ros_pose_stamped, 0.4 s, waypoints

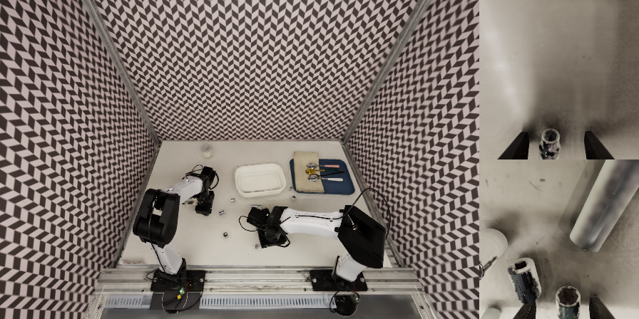R 138 -59 13, -1 0 -100, 16 -99 0, 42. L 288 223 13, 0 0 -100, 100 -9 0, 45. Camera -111 55 882, 63 1 -78, 0 -100 -2
right_pose: {position: {x: 0.1381, y: -0.0592, z: 0.0135}, orientation: {x: 0.997, y: 0.081, z: -0.004, w: 0.002}}
right_gripper: {position: 0.0421}
left_pose: {position: {x: 0.2885, y: 0.2228, z: 0.0132}, orientation: {x: -0.739, y: -0.674, z: 0.001, w: 0.002}}
left_gripper: {position: 0.0452}

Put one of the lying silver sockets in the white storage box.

right_pose: {position: {x: 0.1361, y: -0.0612, z: 0.0135}, orientation: {x: 0.997, y: 0.080, z: -0.005, w: 0.001}}
right_gripper: {position: 0.0343}
left_pose: {position: {x: 0.2885, y: 0.2228, z: 0.0132}, orientation: {x: -0.742, y: -0.670, z: 0.001, w: 0.004}}
left_gripper: {position: 0.0457}
